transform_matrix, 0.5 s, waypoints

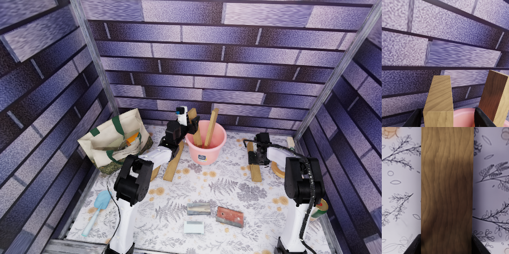R 469 -314 20, 40 -5 -91, -10 -100 1, 48. L 587 31 247, 85 -52 6, -52 -82 25, 57. Camera -115 51 885, 70 -1 -71, -1 -100 1
right matrix: 0.911 -0.098 0.402 0.469 -0.087 -0.995 -0.047 -0.314 0.404 0.008 -0.915 0.020; gripper: 0.048
left matrix: 0.082 -0.517 0.852 0.587 0.240 -0.819 -0.521 0.031 0.967 0.247 0.057 0.247; gripper: 0.057

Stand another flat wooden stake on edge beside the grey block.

right matrix: 0.879 0.079 0.471 0.438 0.097 -0.995 -0.015 -0.310 0.467 0.059 -0.882 0.081; gripper: 0.029
left matrix: 0.090 -0.524 0.847 0.554 0.238 -0.815 -0.529 0.050 0.967 0.249 0.052 0.254; gripper: 0.070
